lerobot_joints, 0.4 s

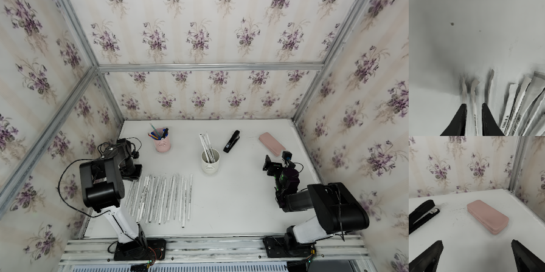R joints 3 89 12 66 11 4, 364 -314 118, 98 -13 -17, -14 -99 -4, 84. L joints 16 108 69 -52 -1 15, 310 397 28, -2 1 -100, 1 -100 -1, 18. Camera -126 51 877, 65 -1 -76, -2 -100 0
{"right_j1.pos": 2.9, "right_j2.pos": 89.2, "right_j3.pos": 12.1, "right_j4.pos": 66.2, "right_j5.pos": 11.1, "right_j6.pos": 3.9, "right_grip.pos": 100, "left_j1.pos": 15.9, "left_j2.pos": 107.7, "left_j3.pos": 68.9, "left_j4.pos": -52.2, "left_j5.pos": -1.2, "left_j6.pos": 15.2, "left_grip.pos": 21}

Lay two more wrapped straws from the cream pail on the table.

{"right_j1.pos": 2.9, "right_j2.pos": 89.2, "right_j3.pos": 12.1, "right_j4.pos": 66.2, "right_j5.pos": 11.1, "right_j6.pos": 3.9, "right_grip.pos": 100, "left_j1.pos": 15.6, "left_j2.pos": 108.1, "left_j3.pos": 67.8, "left_j4.pos": -52.5, "left_j5.pos": -1.1, "left_j6.pos": 15.4, "left_grip.pos": 20}
